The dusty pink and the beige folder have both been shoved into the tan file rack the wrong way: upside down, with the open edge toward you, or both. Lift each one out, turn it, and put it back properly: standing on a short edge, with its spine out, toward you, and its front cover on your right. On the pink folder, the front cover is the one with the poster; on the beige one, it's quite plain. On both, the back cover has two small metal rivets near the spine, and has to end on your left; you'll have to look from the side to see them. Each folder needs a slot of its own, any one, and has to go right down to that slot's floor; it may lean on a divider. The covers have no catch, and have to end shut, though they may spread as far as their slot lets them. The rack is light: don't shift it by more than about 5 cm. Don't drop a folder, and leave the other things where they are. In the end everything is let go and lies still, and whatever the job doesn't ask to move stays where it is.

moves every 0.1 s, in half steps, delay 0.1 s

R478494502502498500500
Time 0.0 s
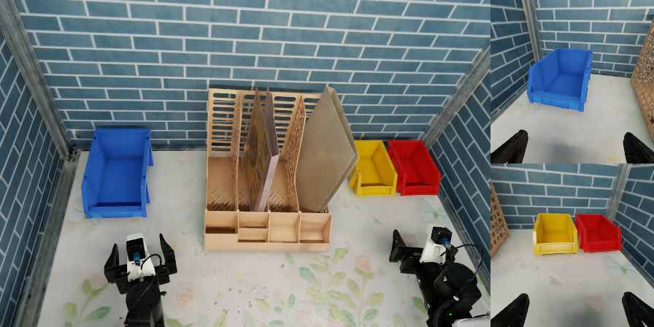C551 R625687354509517598599491492089 L459684338471512595596500530089

R454490502506498503500
R411478506510496503495
R389468511514498505495
R373450511521500508495
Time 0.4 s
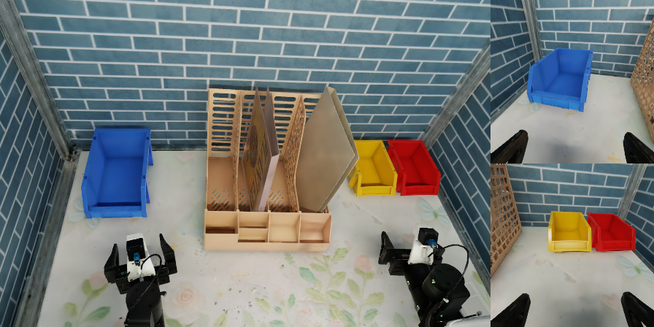C551 R617688354504518598600491497087 L459684338471512595596500530089

R373442511525506512500
R371444503525508512500
R374444499525510514500
R374442495527510514495
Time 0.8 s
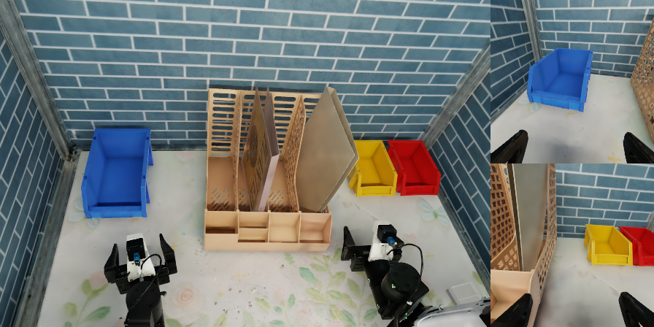C551 R587683354495510599599492506082 L459684338471512595596500530089

R372442493525510514495
R372442493525508514495
R370442495523508512500
R370444499521506510500
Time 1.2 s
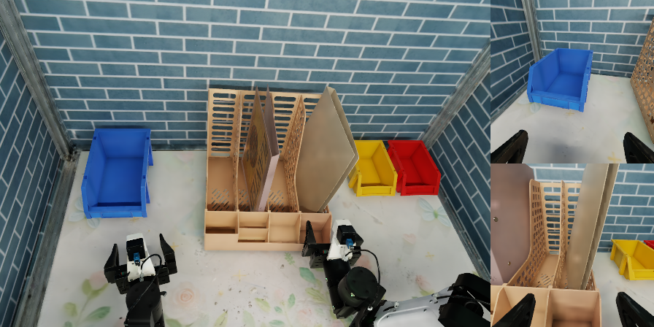C551 R562677353492498600600496508076 L459684338471512595596500530089

R367446503519506508500
R381452508517504508500
R395458513514504505500
R428470522510504501500
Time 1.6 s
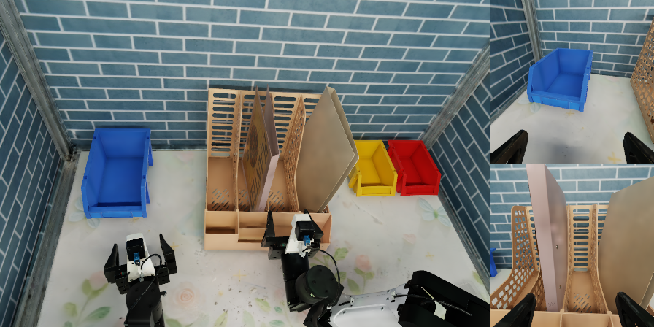C551 R539669354491487599600501509076 L459684338471512595596500530089

R452478526506504501500
R476490518
R489500511
R496506506
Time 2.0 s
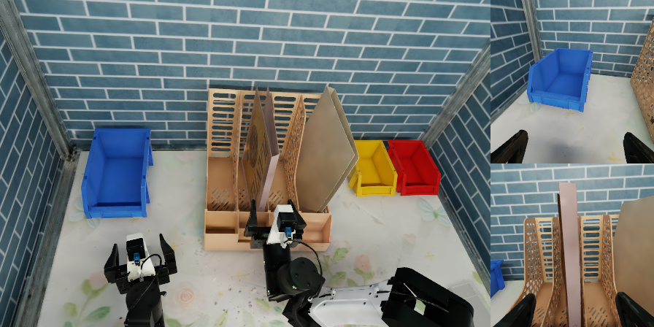C551 R531665357492483598600503509076 L459684338471512595596500530089

R496506504
R496504504
R496504504
hold
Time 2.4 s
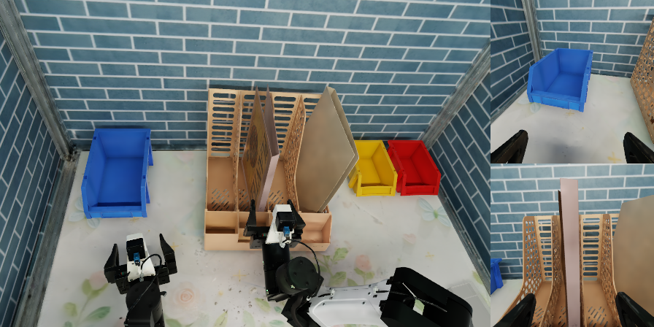C551 R531666358492484598600501508076 L459684338471512595596500530089

hold
hold
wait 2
R498494522
R496492546
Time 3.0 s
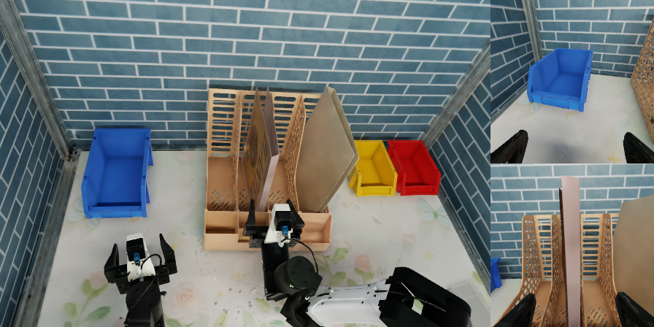C551 R530666358493484598600501507076 L459684338471512595596500530089

R494486572
R493488588500496498500
R487492579500494496500
R482498565498492496500
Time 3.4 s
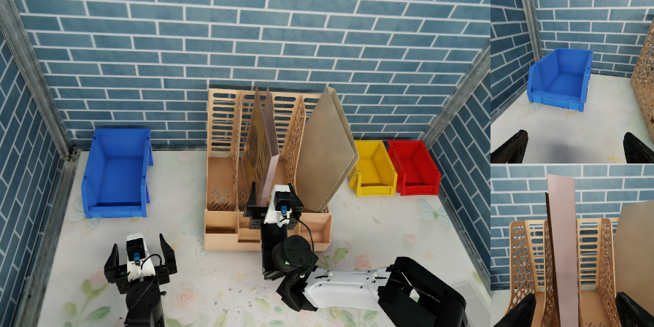C551 R531663367496483598600502504076 L459684338471512595596500530089

R480504540498490496500
R480504524498490498500
R483504511498490498500
R486502503500492500500
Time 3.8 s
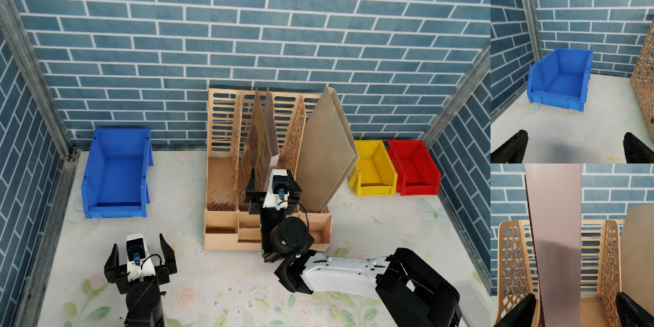C551 R530663377496484599600499504076 L459684338471512595596500530089

R488500499500492502460
R490498499502494502460
R492498501502494502460
R492498501502494502464
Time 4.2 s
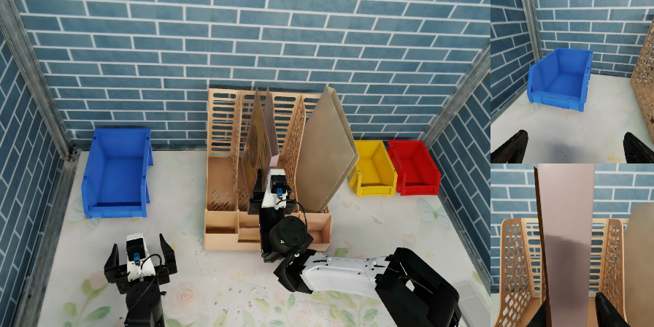C551 R530663377494484599600498506032 L459684338471512595596500530089

R490470499502496504474 L508492499503502492500
R488444497500498504484 L516486497505504486500
R484412497500500504484 L533470495510506475500
R486382495502502504484 L547458492513510463500
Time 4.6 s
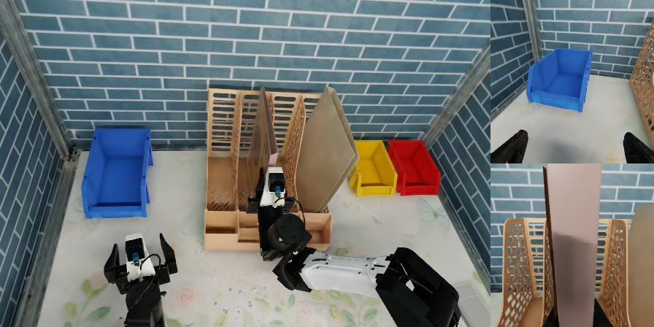C551 R528662378493485599600497506017 L460682338472511595596496529089

R489354489503504506490 L561448487514510453500
R491328485507504511490 L566446484515510447500
R499310484511504513490 L570446482513510443500
R506302480513504515490 L568444484511508443500
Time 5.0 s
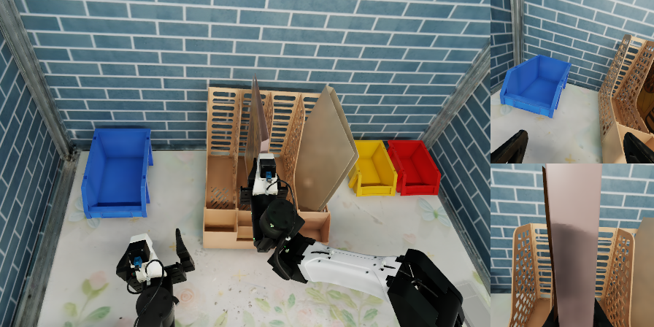C551 R523653379493489599600494506017 L472672335482505598595473518089

R527304468514504521490 L566440484511508441500
R542310457516504523490 L564436483511506441500
R559312445519504532490 L562436483509506441500
R572302438523502540490 L560434483509506441500
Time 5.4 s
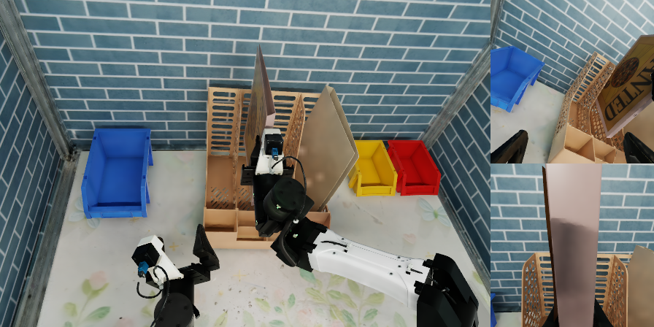C551 R523636378494487599600497506017 L483662332491500600586449507089

R588294431526500550490 L556430483511504441500
R603290426527500559490 L554430484511504441500
R619310428526496568490 L551428486513504441500
R626338431526494574490 L549424488513506439500
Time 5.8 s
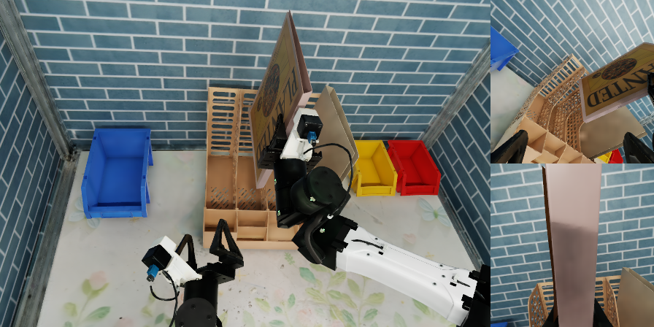C551 R532611370497478597599515506017 L497649329499494600565424496089

R623380442521490578490 L549422490515506439500
R617408452519488582490 L551420492515506439500
R608434461519484584490 L553418494517508439500
R598448462519480584490 L550414496517508437500
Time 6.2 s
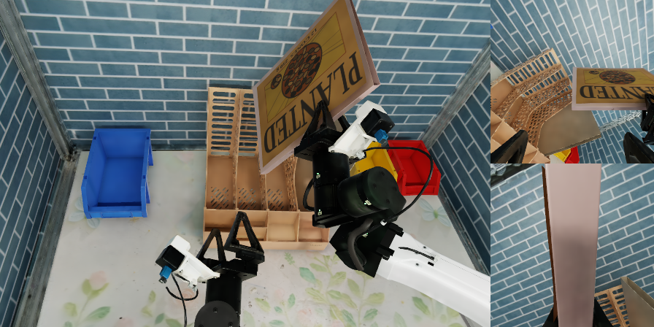C551 R547598364502472596589543511017 L507638327502487599541409487089

R582458459519478586490 L546412500520508435500
R570460456521474586490 L546412502520508435500
R558458451523472588490 L545412508519510437500
R553458448525472588490 L545414510519510437500
